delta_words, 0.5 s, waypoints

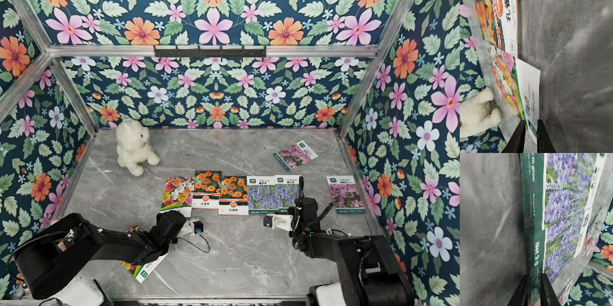R 227 866 429, 0 71 71, -1 -71 71, 15. L -202 864 415, -1 62 78, -1 78 -62, 15. Camera 885, 0 77 63, 100 0 0

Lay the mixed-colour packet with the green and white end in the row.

R up 18 near 12 cw 2 tipleft 2 open 1 L right 1 up 15 near 12 ccw 1 tipright 2 open 1
